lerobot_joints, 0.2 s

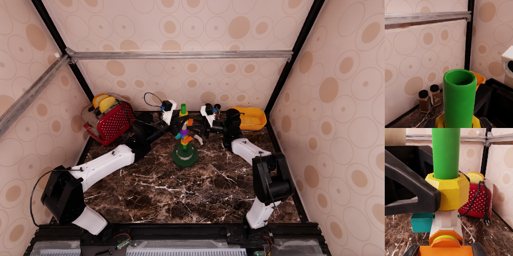R joints 18 99 63 37 -66 1, 391 -55 288, 19 98 2, 98 -19 0, 46. L joints -37 91 68 23 12 1, 395 -20 339, 68 -74 0, -74 -68 0, 35. Camera -131 -52 878, 64 -1 -77, -1 -100 1
{"right_j1.pos": 18.5, "right_j2.pos": 98.7, "right_j3.pos": 63.4, "right_j4.pos": 37.2, "right_j5.pos": -66.0, "right_j6.pos": 0.9, "right_grip.pos": 51, "left_j1.pos": -36.5, "left_j2.pos": 90.9, "left_j3.pos": 67.8, "left_j4.pos": 22.7, "left_j5.pos": 11.7, "left_j6.pos": 0.7, "left_grip.pos": 40}

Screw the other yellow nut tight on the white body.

{"right_j1.pos": 18.5, "right_j2.pos": 98.8, "right_j3.pos": 63.5, "right_j4.pos": 37.2, "right_j5.pos": -66.1, "right_j6.pos": 0.9, "right_grip.pos": 39, "left_j1.pos": -35.6, "left_j2.pos": 91.4, "left_j3.pos": 68.1, "left_j4.pos": 22.9, "left_j5.pos": 15.9, "left_j6.pos": 0.7, "left_grip.pos": 27}
